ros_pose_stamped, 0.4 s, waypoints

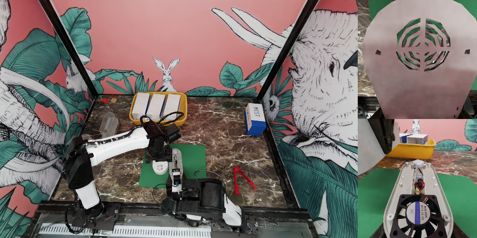R 179 -37 43, 97 17 -16, 17 -98 1, 61. L 211 39 128, 1 -1 -100, 15 -99 1, 70. Camera -106 -73 878, 60 5 -80, 8 -100 0
right_pose: {position: {x: 0.1789, y: -0.0370, z: 0.0430}, orientation: {x: -0.760, y: -0.070, z: -0.644, w: 0.052}}
right_gripper: {position: 0.0609}
left_pose: {position: {x: 0.2108, y: 0.0395, z: 0.1276}, orientation: {x: 0.997, y: 0.074, z: 0.003, w: 0.007}}
left_gripper: {position: 0.0697}

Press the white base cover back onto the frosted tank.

right_pose: {position: {x: 0.1796, y: -0.0359, z: 0.0410}, orientation: {x: -0.760, y: -0.074, z: -0.644, w: 0.046}}
right_gripper: {position: 0.0198}
left_pose: {position: {x: 0.2138, y: -0.0152, z: 0.1253}, orientation: {x: 0.997, y: 0.079, z: -0.002, w: -0.005}}
left_gripper: {position: 0.0289}
